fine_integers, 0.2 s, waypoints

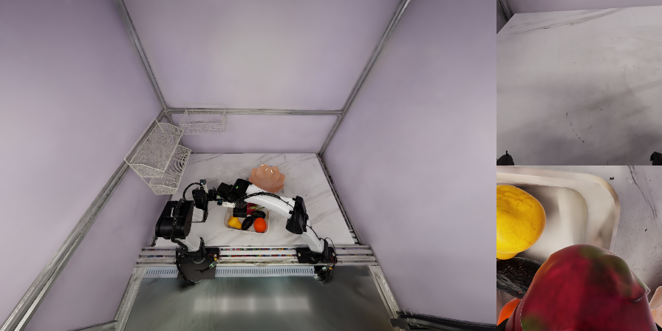R 208 88 142, 21 -5 -98, 98 -5 21, 82. L 366 327 60, 90 13 -42, 10 -99 -8, 93. Camera -130 68 890, 64 -2 -77, -1 -100 2
20790,8826,14200,21485,20324,1774,8197,36635,32675,5960,-25483,-642,-16123,9260

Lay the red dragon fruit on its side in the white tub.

20730,9222,12601,21444,20333,1364,7643,36642,32690,5981,-25473,-654,-16132,9260
